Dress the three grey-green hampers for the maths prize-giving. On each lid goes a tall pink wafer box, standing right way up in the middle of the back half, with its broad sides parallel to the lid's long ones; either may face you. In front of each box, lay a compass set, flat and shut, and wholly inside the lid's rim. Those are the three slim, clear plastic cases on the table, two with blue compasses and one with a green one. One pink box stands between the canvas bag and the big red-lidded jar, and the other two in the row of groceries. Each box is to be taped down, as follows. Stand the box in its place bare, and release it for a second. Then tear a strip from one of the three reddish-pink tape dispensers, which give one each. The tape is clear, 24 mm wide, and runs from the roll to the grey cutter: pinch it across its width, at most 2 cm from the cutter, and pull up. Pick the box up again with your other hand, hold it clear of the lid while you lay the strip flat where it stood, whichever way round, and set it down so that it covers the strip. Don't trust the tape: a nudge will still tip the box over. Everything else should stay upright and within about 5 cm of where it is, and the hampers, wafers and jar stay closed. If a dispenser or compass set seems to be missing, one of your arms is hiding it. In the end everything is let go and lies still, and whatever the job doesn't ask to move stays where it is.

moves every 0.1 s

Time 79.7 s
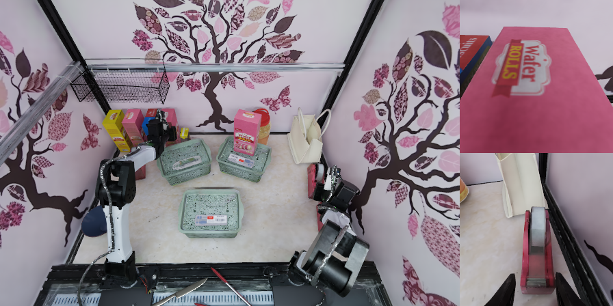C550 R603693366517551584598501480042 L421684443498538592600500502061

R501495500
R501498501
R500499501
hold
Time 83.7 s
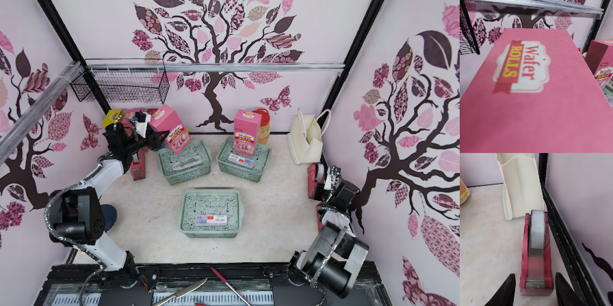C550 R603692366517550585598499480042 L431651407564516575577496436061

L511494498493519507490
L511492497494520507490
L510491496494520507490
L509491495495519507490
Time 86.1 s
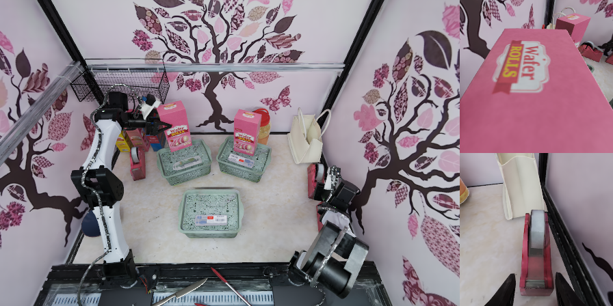C550 R603692366517550585598499480042 L436646413583538540544499410061

hold
hold
L499498500
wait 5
L500505501503501500490
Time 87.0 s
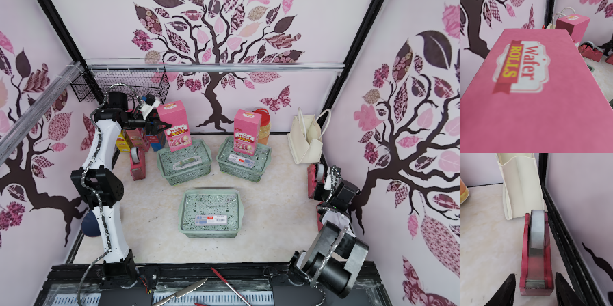C550 R603692366517550585598499480042 L436646413583538540544499410061

L501510502506503500490
L501520501506505499490
L501526501505506499490
L501527501504505498490
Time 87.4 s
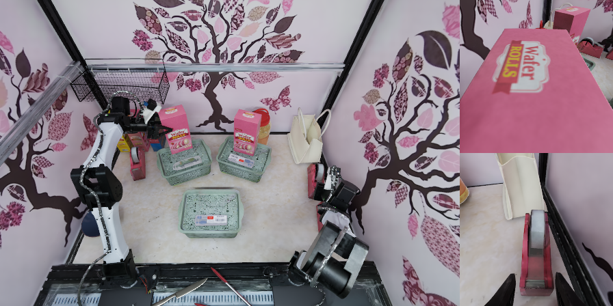C550 R603692366517550585598499480042 L436653413584537538541501409061

L501525500503505498490
L501521499501504498490
L501516498500503498490
L501513499
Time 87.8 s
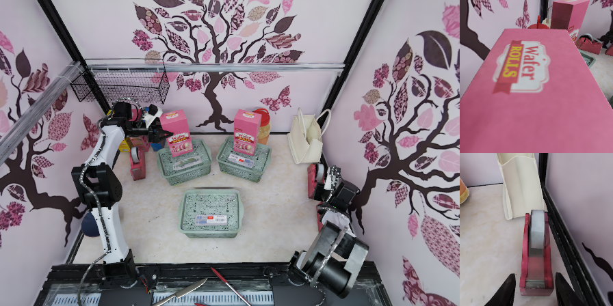C550 R603692366517550585598499480042 L436658413586536537539502408061

L502512499
L502508499
L502507499
L502508499
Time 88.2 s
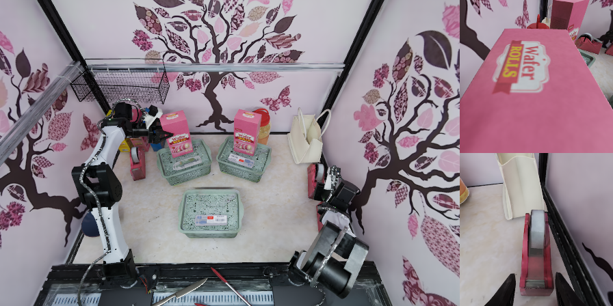C550 R603692366517550585598499480042 L436659413586536536539502408061

L502508499
R504503506503502499500 L501507499499501499532
R508506512505504498500 L501504500499501499532
R508511513505503498500 L501502500500500500527
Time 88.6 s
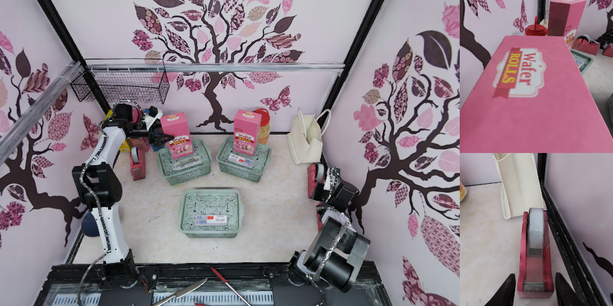C550 R604696367518550585598500480042 L436659412587534535537501407091

R506510512504503498500 L500505500
R505504511505502497500 L499506501
R504500509505501497500 L499504500
R503500506503501498500 L499502500
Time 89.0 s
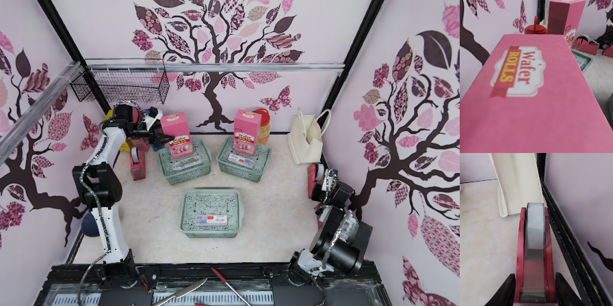C550 R604700370518549585598500479042 L436660412587534535537501407091

R502501504 L499502500
R501502503501501499500 L499502500
R500505503 L499502500
R499506502499501500500
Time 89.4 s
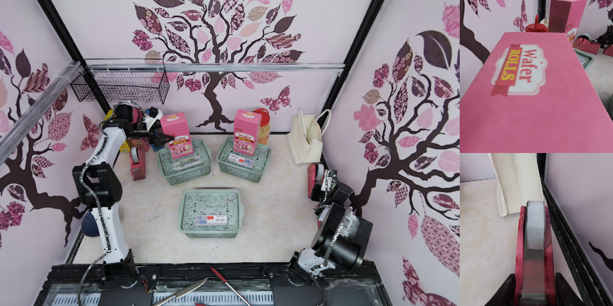C550 R604702370518550585598500479042 L436660413587535536538501407091

R500504502
hold
hold
R501499502
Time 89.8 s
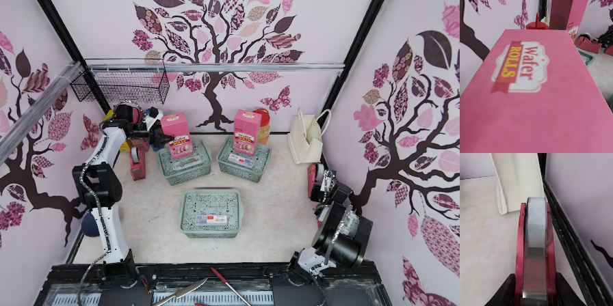C550 R604703370518551584598500479042 L436660412586536536538501408091

R501499502
R501499501
R501498501
hold
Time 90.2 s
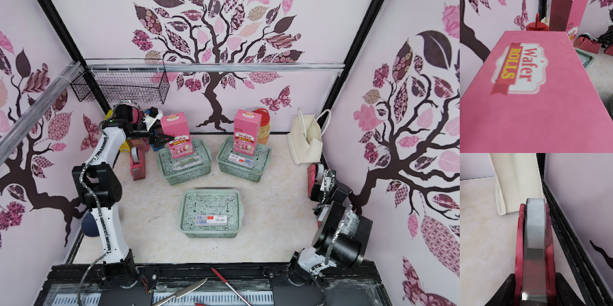C550 R604703371519550584598499478042 L436660412586536536538501408091

hold
hold
hold
hold
R500500500500499500460
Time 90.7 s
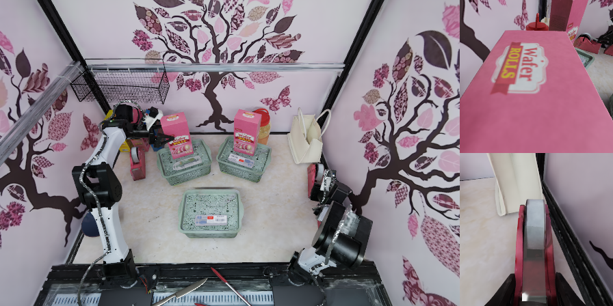C550 R604703371519550585598499478032 L436660412586536536538501408091

R500500499500500500460
R500500500500500500479
R500500500500500500478
R500500499500500500478
R500487503504500500490
R501475507507500500490
R502462511511500499490
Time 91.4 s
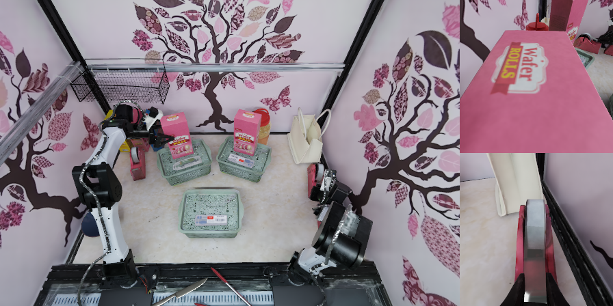C550 R604703371519550584597501478022 L436660412586536536538501408091

R503450514514499497490
R504451515514499495490
R505452516514498494490
R506452518514498493490
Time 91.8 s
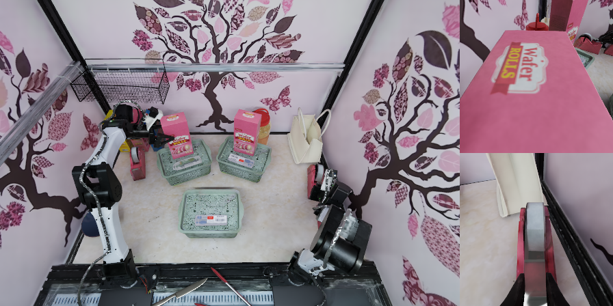C550 R604699371519548585597502477022 L436660412586536536538501408091

R506456517513498493490
R503471512509498496490
R500483507505498498490
R500486506504499499490
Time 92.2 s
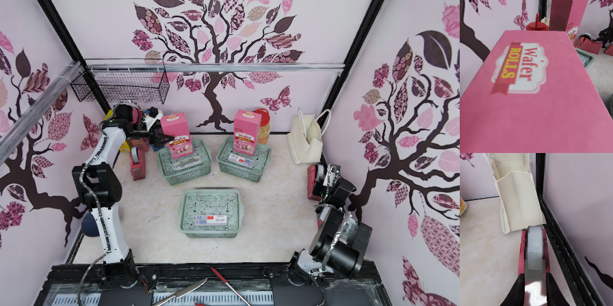C550 R605692374520541589598500478022 L436660412586536536538501408091

R500489504503499499490
R501493502
R501498500
hold
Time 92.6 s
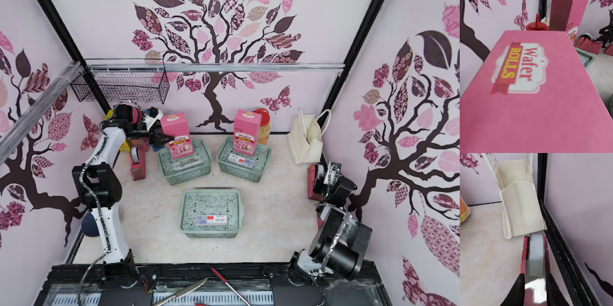C550 R605690375519538590598500479022 L436660412586536536538501408091

hold
hold
hold
R499494498497501501490 L500500500500500500460
R497488496495502503490 L500500500500500500460
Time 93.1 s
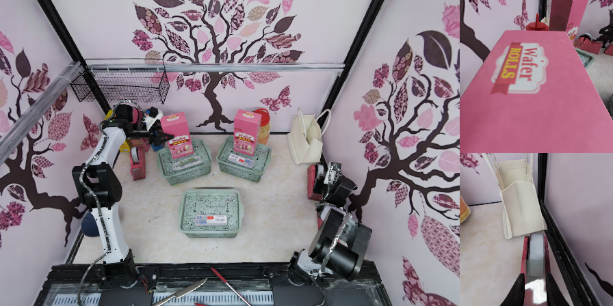C550 R605688375519539590598500479022 L436660412586536536538501408067

R486482500495501502490 L500500500500500500460
R473484504495499501490 L500500500500500500460
R475499503493499502490 L500500500500500500460
R474508503492499502490 L500500500500500500460
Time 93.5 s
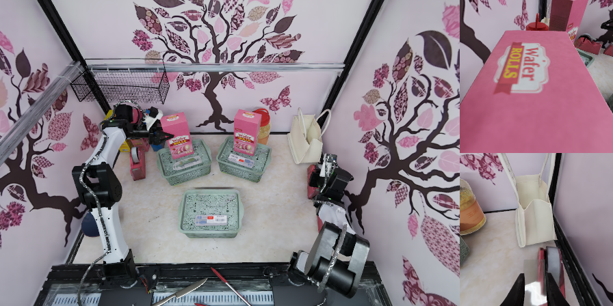C550 R597680377515538591599499484022 L436660412586536536538500408061

R472510504492499501490
R464506507493497500490
R475502505495498500490
R477501505496499499490 L500494500498499500490
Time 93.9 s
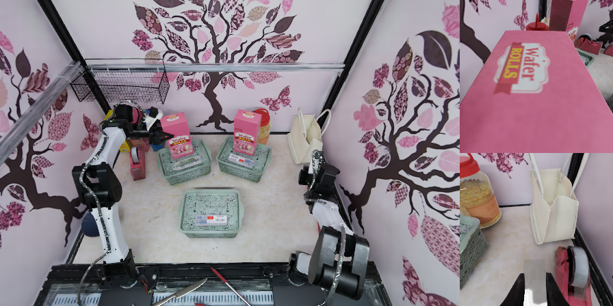C550 R585680380509542590600499490022 L436660412586536536538500408061

R474503506496498499490 L500487500497497500490
R464503508495496499490 L499481500495495499490
R473502506496497500490 L498481501496495500490
R475503506496498500490 L499472500499495500490
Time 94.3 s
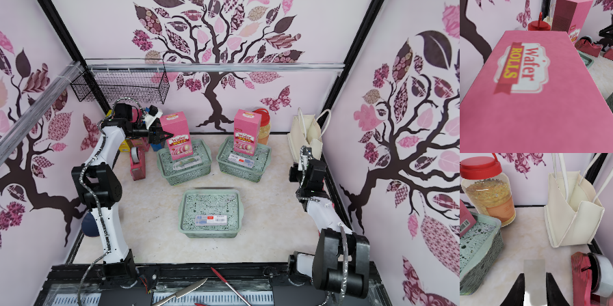C550 R574678383503542590600498498022 L435659412585538537542494409061

R472506507495498500490 L500462499502496500490
R463508509494496499490 L500455499503496500490
R472509507494497499490 L500457498504496500490
R474511506494498499490 L496460495505497500490
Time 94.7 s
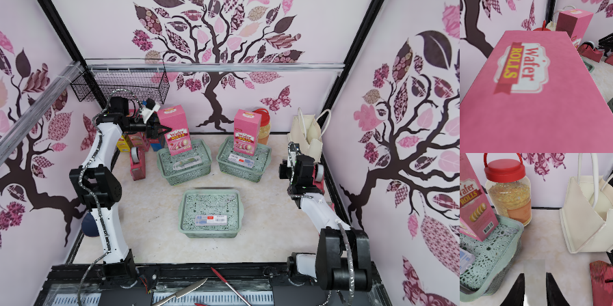C550 R563677386496543590600498505022 L435651413584538540545495411061

R472512507494498499490 L491468492504497500490
R464511509493496499490 L487468491505498500490
R472510507494497499490 L488470492506498500490
R474510507494497498490 L478471490507497500490
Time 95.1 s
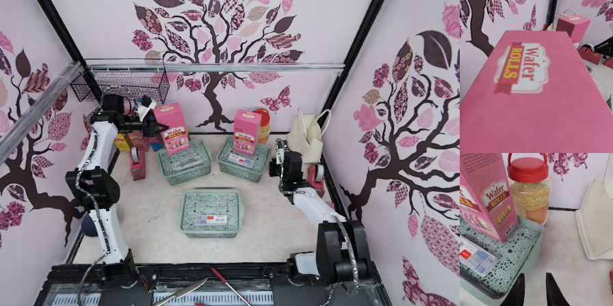C550 R551677389489545588599498513022 L433646410583538542547494412061

R471511507494497498490 L470473487507496501490
R462512509493495498490 L464476484507495501490
R471512506494497498490 L471482486506496500490
R473512506494497498490 L474487486505497500490
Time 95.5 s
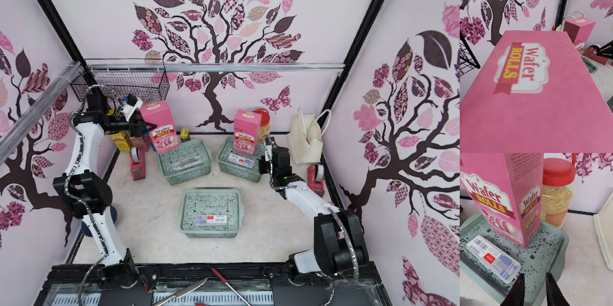C550 R538677391483548586598498521022 L421642407578538549554497416061

R471512506494497497490 L476489487504497500490
R463512509494495497490 L473489487505497500490
R471513506494497497490 L477489488505498499490
R473514506494497497490 L481487490505498499490
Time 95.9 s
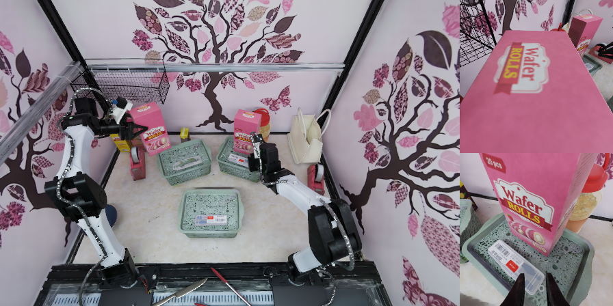C550 R527676394477549584596498528022 L413642404575539553559498419061

R471514507494497497490 L486487491505499499490
R463513509494495497490 L487488491504499499490
R471514507494496497490 L489488492504500499490
R472515506494496496490 L494488494504501499490
